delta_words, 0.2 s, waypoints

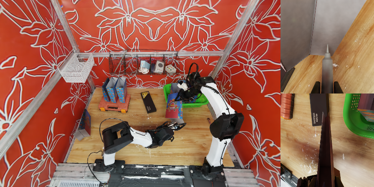R 248 651 525, -51 84 17, 86 49 15, 25. L 180 794 396, 48 48 74, 56 49 -67, 17. Camera 881, -2 74 67, 100 2 0

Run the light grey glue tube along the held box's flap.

R right 0 cw 1 close 4 L left 12 down 19 away 6 tipleft 1 close 5
